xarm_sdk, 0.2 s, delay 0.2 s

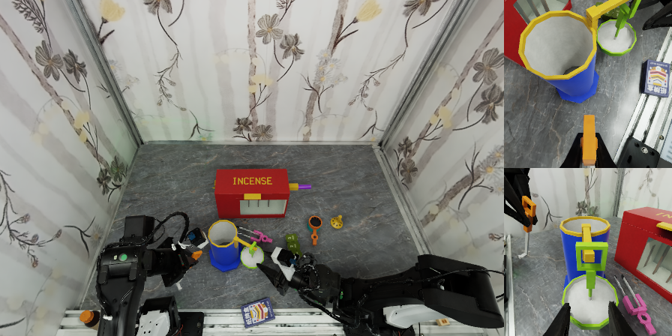R 141 26 143, 53 83 -17, 84 -54 1, 36. L 131 228 177, 30 -53 -79, -88 -48 -2, 13. Camera -123 75 891, 63 -2 -77, -1 -100 1
right.set_servo_cartesian([141.0, 26.4, 143.0, 176.9, -80.0, 60.8])
right.set_gripper_position(319)
left.set_servo_cartesian([131.5, 228.1, 177.2, -178.8, -37.5, -62.3])
left.set_gripper_position(111)

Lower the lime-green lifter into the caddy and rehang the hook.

right.set_servo_cartesian([141.8, 28.6, 145.7, 176.9, -80.6, 60.7])
right.set_gripper_position(321)
left.set_servo_cartesian([131.3, 227.9, 177.4, -178.9, -37.6, -62.3])
left.set_gripper_position(0)
